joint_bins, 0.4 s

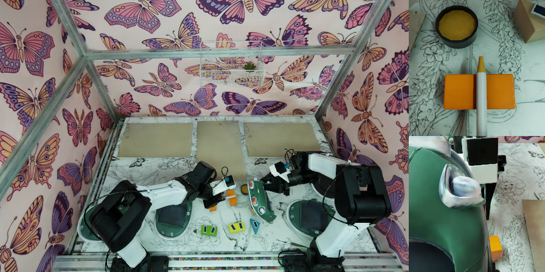R joints 0 102 57 -65 -73 -110, 251 -144 137, -8 96 -26, 100 8 -2, 25. L joints -42 95 46 -6 23 28, 242 3 56, 14 -64 -75, -97 -23 1, 24. Camera -116 61 883, 63 1 -77, -1 -100 -2

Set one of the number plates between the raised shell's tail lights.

128 128 128 128 128 128 0 107 112 136 89 92 78 64
